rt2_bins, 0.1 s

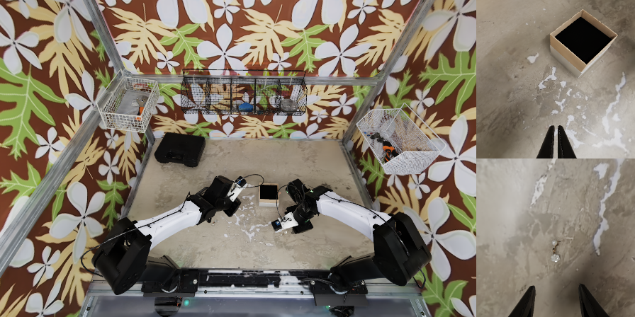R 191 -159 60, -5 16 -99, 94 34 1, 45. L 281 66 116, 46 -48 -74, -73 -69 -1, 6. Camera -116 60 885, 63 0 -78, 1 -100 0

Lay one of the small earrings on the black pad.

0 127 130 122 126 128 126 148 128 128 128 128 128 128 238
